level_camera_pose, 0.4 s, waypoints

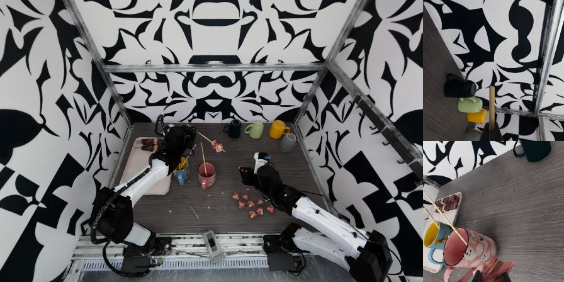R 150 715 400, -44 48 76, 82 56 12, 17. L -77 629 571, 31 25 92, 18 -96 21, 3. Camera 909, 1 78 62, 100 -1 0
R537679350456548576582556512017 L481657393531525592518404521003

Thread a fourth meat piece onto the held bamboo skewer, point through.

R530662351456511589559579519014 L481657393532525591518404521000
